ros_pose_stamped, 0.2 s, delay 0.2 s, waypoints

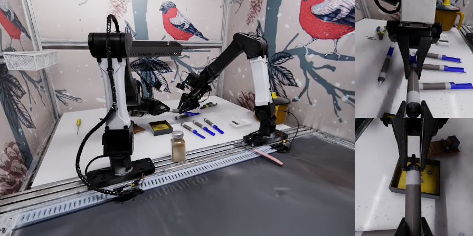R 287 -24 85, -11 81 -58, 99 14 0, 18. L 276 53 109, 12 -94 -31, -99 -14 4, 18. Camera -511 336 390, 85 -37 -37, -40 -92 0
right_pose: {position: {x: 0.2868, y: -0.0236, z: 0.0848}, orientation: {x: -0.584, y: -0.670, z: -0.300, w: 0.347}}
right_gripper: {position: 0.0179}
left_pose: {position: {x: 0.2765, y: 0.0534, z: 0.1094}, orientation: {x: 0.619, y: -0.520, z: 0.433, w: 0.398}}
left_gripper: {position: 0.0182}

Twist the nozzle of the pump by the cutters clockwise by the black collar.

right_pose: {position: {x: 0.2876, y: -0.0218, z: 0.0868}, orientation: {x: -0.577, y: -0.670, z: -0.304, w: 0.355}}
right_gripper: {position: 0.0000}
left_pose: {position: {x: 0.2766, y: 0.0555, z: 0.1068}, orientation: {x: 0.504, y: -0.634, z: 0.505, w: 0.298}}
left_gripper: {position: 0.0042}
